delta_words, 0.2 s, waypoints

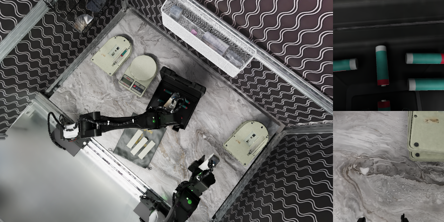R 185 944 -108, 45 71 54, 77 0 -63, 30. L 31 1039 167, 37 74 57, 84 0 -54, 28. Camera 1096, 0 99 13, 100 0 0

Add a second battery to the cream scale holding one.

R right 0 close 1 L right 4 away 10 tipaway 2 ccw 2 tipright 1 open 1
